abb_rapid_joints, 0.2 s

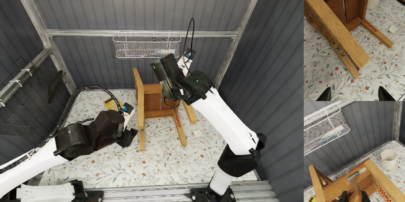R joints 48 99 128 -67 58 52, 359 -124 454, 90 -26 -34, -36 -88 -30, 18. L joints -60 63 70 -50 -19 -17, 204 71 291, 63 -43 -64, -56 -83 0, 58. Camera -121 -5 805, 68 -3 -73, -2 -100 2
T_ROB_R: MoveAbsJ [48.2,99.0,127.6,-66.7,58.2,52.1], vmax, fine, tool0;
T_ROB_R: g_MoveTo 18.1;
T_ROB_L: MoveAbsJ [-59.5,63.2,70.4,-50.3,-19.4,-16.7], vmax, fine, tool0;
T_ROB_L: g_MoveTo 57.9;

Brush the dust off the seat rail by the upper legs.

T_ROB_R: MoveAbsJ [42.5,98.7,126.8,-65.4,55.7,50.2], vmax, fine, tool0;
T_ROB_R: g_MoveTo 0.0;
T_ROB_L: g_MoveTo 57.7;
